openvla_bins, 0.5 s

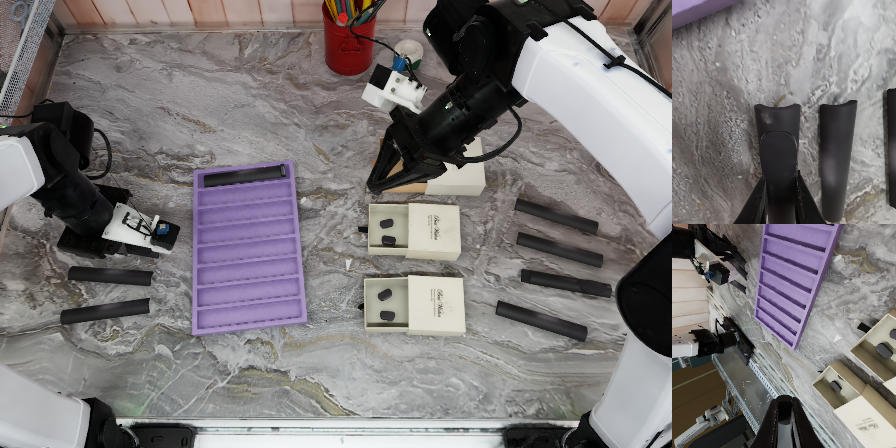R 53 -51 570, -64 54 54, 66 2 75, 11. L -326 29 716, 2 43 90, -20 89 -42, 20. Camera 693, -1 -40 -92

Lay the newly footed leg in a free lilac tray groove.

127 132 128 128 128 128 0 166 121 97 126 143 101 0
